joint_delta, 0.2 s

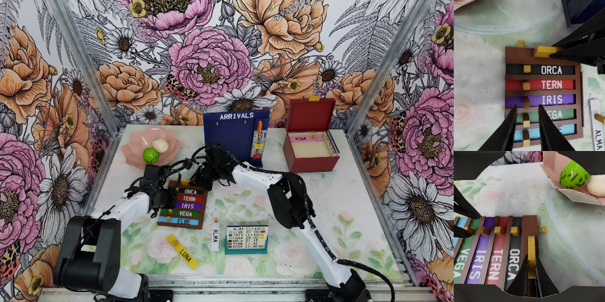R joints 41 149 121 -19 -33 -31, 420 179 33, 8 77 -63, 100 -10 0, 10. L joints -6 85 43 -20 7 -3, 327 248 58, 45 -17 -87, -12 -98 13, 29. Camera -140 58 887, 65 -2 -76, -1 -100 2

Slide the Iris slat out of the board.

R501503502502511513490 L498513480534498495501
